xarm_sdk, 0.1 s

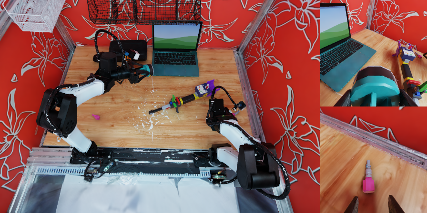R 215 -407 58, 40 -71 -58, -87 -49 0, 38. L 393 53 200, 42 -87 -27, -86 -47 20, 62. Camera -154 -33 869, 46 0 -89, 2 -100 1
right.set_servo_cartesian([215.2, -407.0, 57.8, 179.5, -54.3, -60.1])
right.set_gripper_position(335)
left.set_servo_cartesian([393.1, 53.0, 199.6, 143.5, -70.7, -26.3])
left.set_gripper_position(543)

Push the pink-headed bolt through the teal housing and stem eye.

right.set_servo_cartesian([219.0, -399.8, 56.6, 179.6, -52.1, -58.2])
right.set_gripper_position(324)
left.set_servo_cartesian([393.0, 52.9, 199.7, 143.5, -70.7, -26.3])
left.set_gripper_position(444)
